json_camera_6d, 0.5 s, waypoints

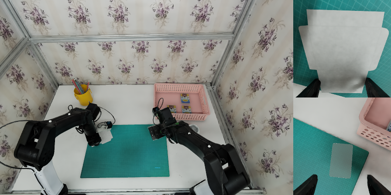R 63 171 892, -24 16 96, 91 -32 28, 79. L -293 235 933, 1 64 77, 47 67 -57, 68. Camera 881, 0 -64 -76
{"right": {"position": [0.063, 0.171, 0.892], "rotation": [-0.349, -0.934, 0.072, 0.905, -0.317, 0.283], "gripper": 0.079}, "left": {"position": [-0.293, 0.235, 0.933], "rotation": [0.882, -0.365, 0.299, 0.472, 0.672, -0.570], "gripper": 0.068}}

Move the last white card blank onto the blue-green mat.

{"right": {"position": [0.057, 0.180, 0.911], "rotation": [-0.341, -0.938, 0.057, 0.911, -0.314, 0.268], "gripper": 0.079}, "left": {"position": [-0.294, 0.235, 0.933], "rotation": [0.877, -0.369, 0.309, 0.481, 0.664, -0.573], "gripper": 0.065}}
